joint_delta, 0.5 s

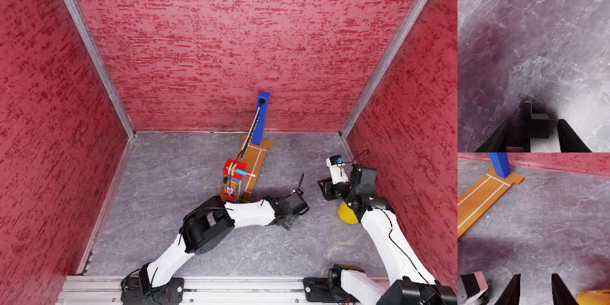R joints -7 61 45 -26 -15 -13, 322 -307 180, 73 15 -67, 20 -98 1, 30. L joints -65 131 97 -26 -11 -19, 262 -180 23, 38 -36 -85, -69 -73 1, 49. Camera -127 61 893, 64 -1 -77, 0 -100 1

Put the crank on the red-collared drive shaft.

R500500500500500500501 L500504503501504500495
